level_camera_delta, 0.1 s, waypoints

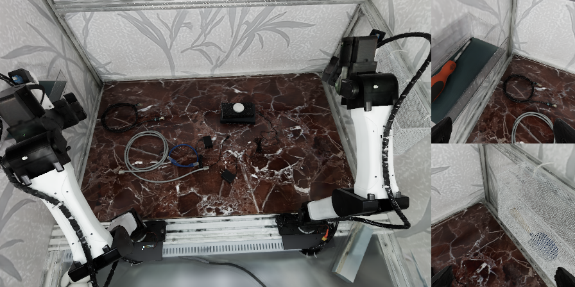R 381 514 492, 49 54 68, 83 -5 -56, 91. L -416 499 375, -40 48 78, 89 -1 46, 90. Camera 939, -1 88 47, 100 1 0

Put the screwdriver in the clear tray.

R502478484510510499501 L500500500500500500501
